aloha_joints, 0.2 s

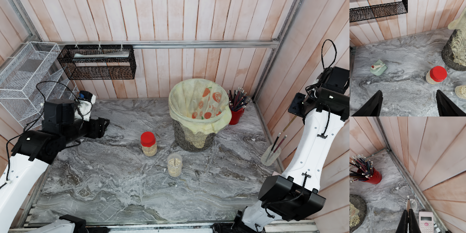R joints -33 91 115 -71 0 1, 324 -519 371, 57 -35 -74, -55 -84 -2, 4. L joints -16 66 77 -47 -1 0, 326 218 334, 78 -21 -59, -26 -97 -1, 75. Camera -121 -57 885, 64 -1 -77, -3 -100 -1
[-0.273, 1.150, 1.336, -0.822, -0.020, -0.001, 0.80, -0.573, 1.586, 1.999, -1.240, 0.003, 0.010, 0.05]

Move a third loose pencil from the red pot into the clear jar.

[-0.273, 1.150, 1.336, -0.822, -0.020, -0.001, 0.80, -0.584, 1.609, 1.905, -1.223, 0.025, 0.010, 0.00]
